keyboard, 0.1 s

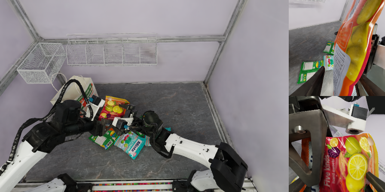R -135 560 359, -91 -9 40, 36 -63 69, 90. L -162 568 332, 65 57 51, 74 -29 -61, 65. Camera 881, 0 77 64, 100 0 0

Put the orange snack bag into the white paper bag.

R> r1 x6 L> x13
